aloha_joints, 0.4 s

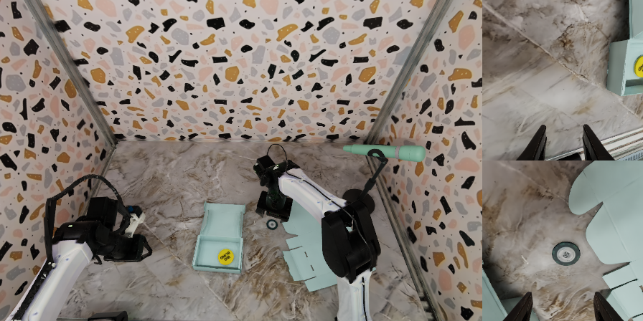R joints 28 118 95 -68 -1 46, 343 -121 75, -1 2 -100, -30 -95 -1, 59. L joints 4 64 49 -64 17 5, 201 268 117, 20 -29 -94, -7 -96 28, 34. Camera -74 -29 859, 65 2 -76, 2 -100 -1
[0.078, 1.124, 0.850, -1.120, 0.301, 0.080, 0.36, 0.492, 2.055, 1.665, -1.190, -0.022, 0.795, 0.64]

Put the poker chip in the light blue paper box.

[0.078, 1.124, 0.850, -1.120, 0.301, 0.080, 0.37, 0.485, 2.064, 1.634, -1.151, -0.016, 0.423, 0.63]
